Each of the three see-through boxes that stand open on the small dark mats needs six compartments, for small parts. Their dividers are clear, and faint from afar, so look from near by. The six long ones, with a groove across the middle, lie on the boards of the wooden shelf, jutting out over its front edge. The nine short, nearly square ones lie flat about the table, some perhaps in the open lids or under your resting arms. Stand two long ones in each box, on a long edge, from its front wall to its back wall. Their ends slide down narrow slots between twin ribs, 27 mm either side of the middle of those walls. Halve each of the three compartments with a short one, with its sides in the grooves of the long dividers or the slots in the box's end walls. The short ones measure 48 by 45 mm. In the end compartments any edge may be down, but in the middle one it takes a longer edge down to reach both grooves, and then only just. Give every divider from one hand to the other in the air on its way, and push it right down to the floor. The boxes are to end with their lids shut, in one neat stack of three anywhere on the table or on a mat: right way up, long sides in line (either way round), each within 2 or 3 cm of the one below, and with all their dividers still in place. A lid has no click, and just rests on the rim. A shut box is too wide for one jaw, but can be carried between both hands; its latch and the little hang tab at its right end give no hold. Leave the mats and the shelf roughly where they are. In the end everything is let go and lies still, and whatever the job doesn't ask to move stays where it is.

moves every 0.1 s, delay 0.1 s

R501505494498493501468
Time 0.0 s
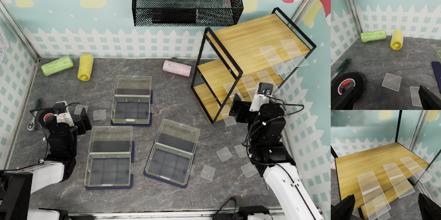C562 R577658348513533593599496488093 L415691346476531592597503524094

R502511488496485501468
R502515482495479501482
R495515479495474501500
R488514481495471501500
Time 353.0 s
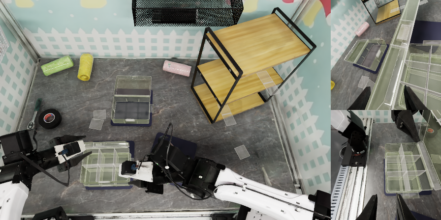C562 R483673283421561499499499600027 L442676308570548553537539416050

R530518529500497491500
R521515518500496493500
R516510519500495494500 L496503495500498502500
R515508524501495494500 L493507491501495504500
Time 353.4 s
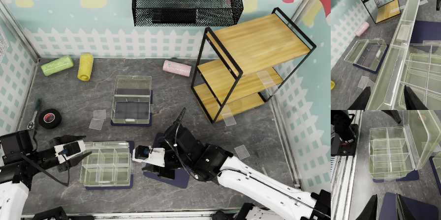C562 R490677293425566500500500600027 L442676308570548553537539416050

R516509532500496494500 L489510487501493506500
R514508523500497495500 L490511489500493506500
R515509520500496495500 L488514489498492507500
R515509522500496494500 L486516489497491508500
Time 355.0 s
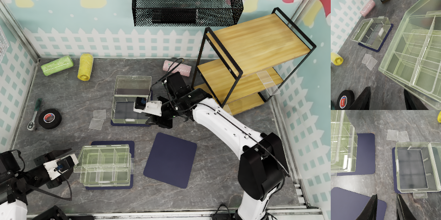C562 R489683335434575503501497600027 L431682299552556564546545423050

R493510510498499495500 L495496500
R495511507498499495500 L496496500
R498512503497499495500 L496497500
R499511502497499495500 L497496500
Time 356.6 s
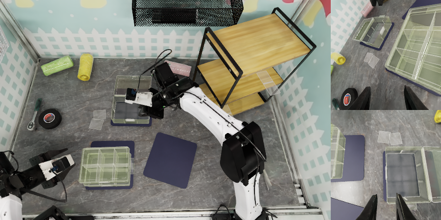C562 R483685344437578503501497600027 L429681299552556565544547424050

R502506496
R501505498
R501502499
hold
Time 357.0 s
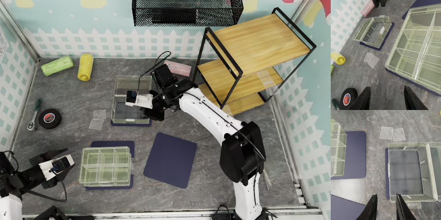C562 R483687343439580501500499600027 L429681299552556564544547424050

hold
hold
hold
R500498501
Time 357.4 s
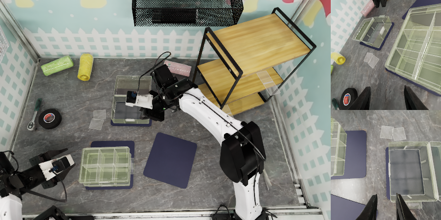C562 R484688343440580501500499600027 L429681299552556564544547424050

R500498501
R497504504500500501500 L497496501
R495508506 L495494501
R494511507499499502500 L495493501500501499500
R494514507 L497494500
R494512507 L499496498
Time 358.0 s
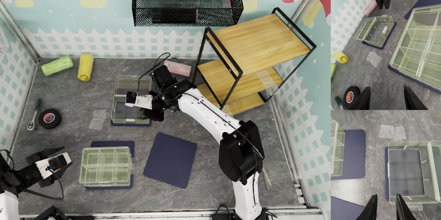C562 R483690343440580501500499600027 L426679299551556565545547424050

R493507506499499503500 L500496498
R492504506500499504500 L500496498
R492504506500498504500 L500496498500502500500
R492504505500498504500 L499497499
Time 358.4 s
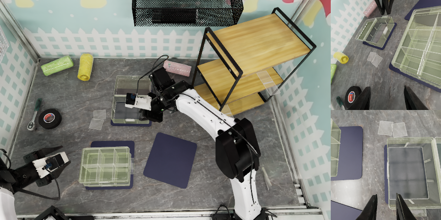C562 R482694344440580500500500600027 L425677300552556565544547424050

R493502504499498503500 L500498498
R494499503499499503500 L502500498
R494497503500499503500 L502500498
R495495503500499503500 L502501498
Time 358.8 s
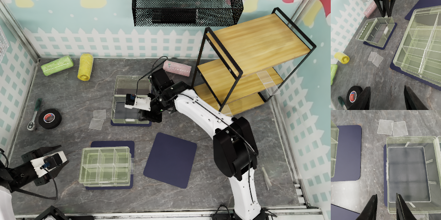C562 R482696345440580499500501600027 L425677300552556564544547423050

R495494503500499503500 L502501498
R495495503500499503500 L502500499
R495496502
R497498500
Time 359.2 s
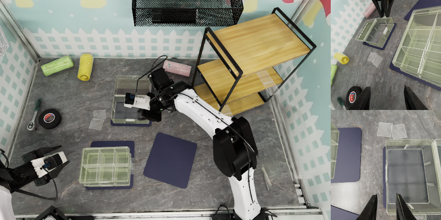C562 R481695345439579499499500600027 L425677300553556564543547423050

hold
hold
hold
hold
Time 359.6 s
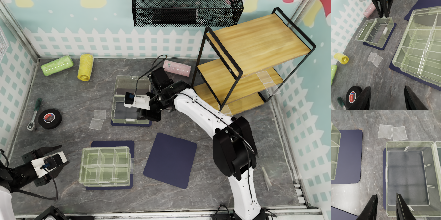C562 R480695345438578499499501600027 L425677300553556564543547423050

R501510501500500501500
R501518502
R501525501500500502500
R503528500
R504525500499500501500
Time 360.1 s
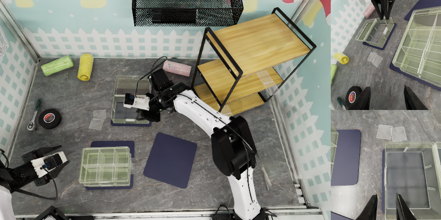C562 R480698346436577499498500600027 L425677300553556564544547423050

R503516501
R502512501
R502513499
R503516498
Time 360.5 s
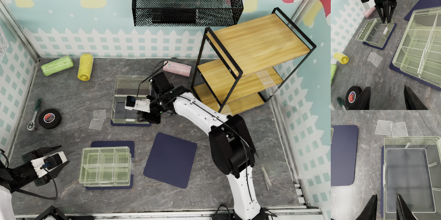C562 R480702347435576499498500600027 L425677300553556564544547423050

R504518497
R504518497
R504515497
R504512497
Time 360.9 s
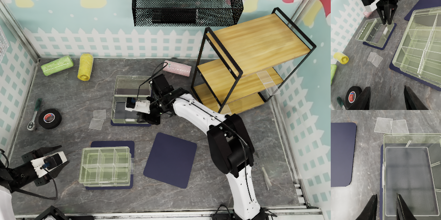C562 R479705347435576499498500600027 L425677300553556564544547423050

R504510497
R504509496
R505509496
R504507497
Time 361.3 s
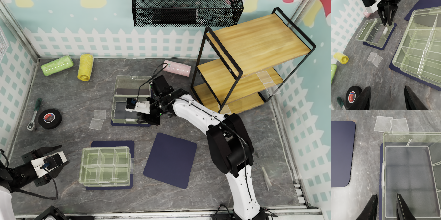C562 R480706346435576499498500600027 L425677300553556564544547423050

R503503499
hold
hold
hold
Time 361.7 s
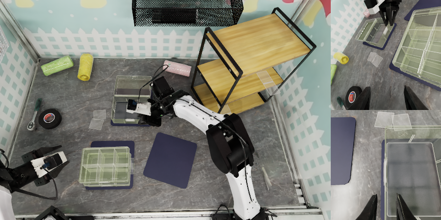C562 R480708346436576498498501600027 L425677300553556564544547423050

R500499500500500500473
R500499500500500500473
R500499500500500500489
hold
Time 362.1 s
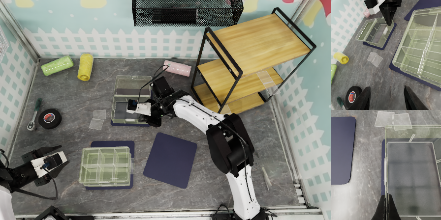C562 R481708346436576498498501600002 L425677300553556564544547423050

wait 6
R500495500
R500490500
R500480500
R501471500
R502459496
R503449494502502501500
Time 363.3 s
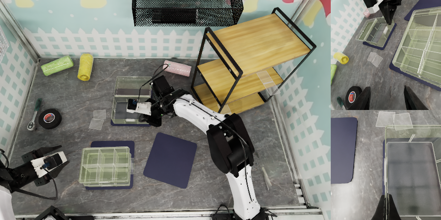C562 R481706345437578496498504600002 L425677300553556564544547423050

R506436488503503502500
R508424485505505503500
R509419482506506503500
R512422479505507503499
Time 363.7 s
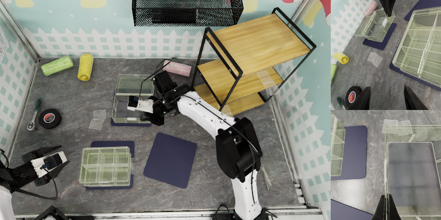C562 R484694342437578497500504600002 L425677300553556564544547423050

R513430475503507501500
R513437472501507500499
R516446467501508500500
R518450464502509500499
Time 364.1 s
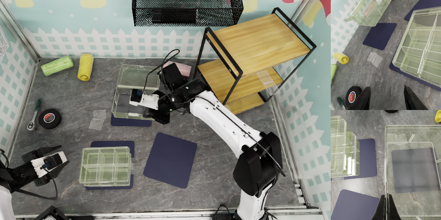C562 R488675335436577502506503600002 L425677300553556564544547423050

R520463463503510501500
R519475464503510501499
R519486466503511501500
R517490470505511502500
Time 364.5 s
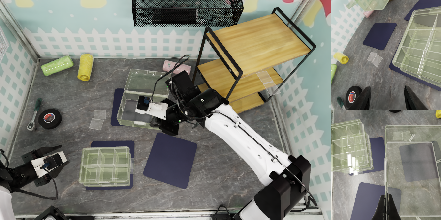C562 R495668321438578504513505599002 L425677300553556564544547423050

R516488472506512503499
R516485472508512504499
R509483484508510505500
R510484484508510505499
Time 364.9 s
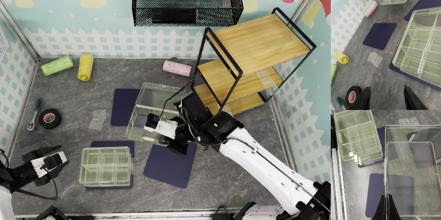C562 R503670308441580508521506598002 L425677300553556564544547423050

R511487483508511505500
R510489484507510504499
R512487480507511504499
R513487480507512504499
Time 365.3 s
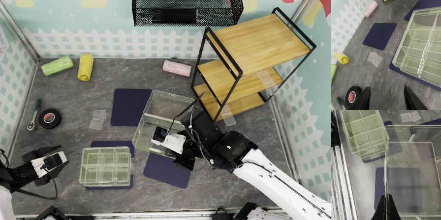C562 R507670299441580513527505596002 L425677300553556564544547423050

R512490483507511504499
R514493481506511504499
R515497481506513504499
R513498483505512503500
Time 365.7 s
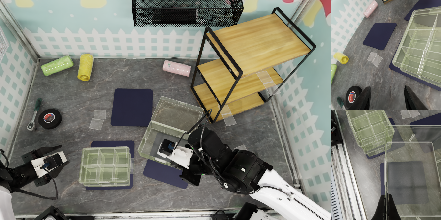C562 R512671290442579518533503594002 L425677300553556564544547423050

R510508491505511503500
R506518499505510504499
R503517505506509503500
R498518508506507505500
